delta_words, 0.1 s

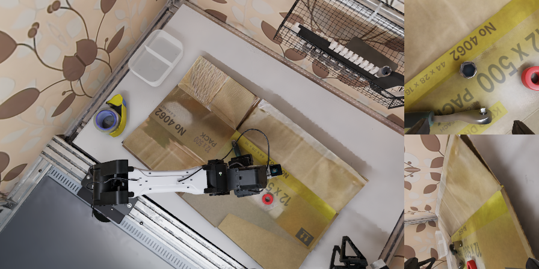R 415 947 -144, 4 42 91, 7 90 -42, 92. L 151 935 72, 50 85 16, 19 7 -98, 68. Camera 1065, -1 98 21, 100 1 0

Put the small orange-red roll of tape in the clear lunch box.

R left 19 up 12 near 1 tipaway 5 ccw 2 tipleft 6 L right 27 down 12 near 60 tipnear 4 cw 10 tipleft 13 close 4
